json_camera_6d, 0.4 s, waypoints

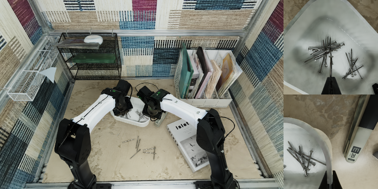R 54 118 912, -4 39 92, 94 33 -10, 5. L -93 90 895, 11 34 93, 92 -40 4, 2. Camera 886, 0 -62 -78
{"right": {"position": [0.054, 0.118, 0.912], "rotation": [0.345, -0.858, 0.380, 0.937, 0.335, -0.097], "gripper": 0.005}, "left": {"position": [-0.093, 0.090, 0.895], "rotation": [-0.385, -0.852, 0.355, 0.916, -0.399, 0.036], "gripper": 0.002}}

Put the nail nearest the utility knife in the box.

{"right": {"position": [0.055, 0.117, 0.912], "rotation": [0.340, -0.862, 0.376, 0.939, 0.330, -0.094], "gripper": 0.000}, "left": {"position": [-0.090, 0.086, 0.948], "rotation": [-0.409, -0.861, 0.303, 0.900, -0.436, -0.021], "gripper": 0.028}}
